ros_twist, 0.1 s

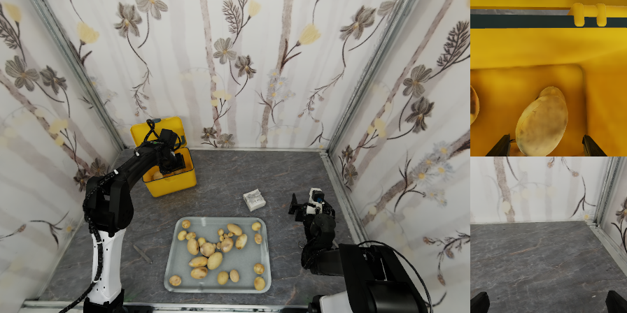R 366 -327 131, 98 -10 -15, -10 -100 1, 95. L 543 223 84, 40 -3 -91, 29 -94 16, 59. Camera -44 -50 803, 68 0 -73, 1 -100 1

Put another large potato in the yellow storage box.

right_twist: {linear: {x: 0.000, y: 0.000, z: 0.000}, angular: {x: 0.00, y: 0.00, z: 0.00}}
right_gripper: {position: 0.095}
left_twist: {linear: {x: -0.002, y: 0.000, z: 0.004}, angular: {x: 0.00, y: 0.00, z: 0.00}}
left_gripper: {position: 0.059}
